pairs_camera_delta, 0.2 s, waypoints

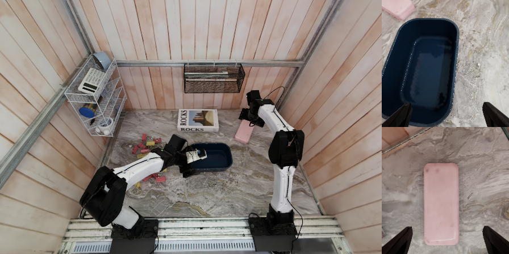R 362 -36 998, 23 26 94, 88 37 -31, 88. L 25 183 830, 68 31 67, 16 82 -55, 88. Camera 883, 0 -63 -78

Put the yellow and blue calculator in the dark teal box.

R: position x=+1 y=+0 z=-1 rotation rx=-0.4 ry=+0.2 rz=+0.0 grip=+1 | L: position x=-90 y=+28 z=+3 rotation rx=-9.9 ry=-17.3 rz=-11.7 grip=+1
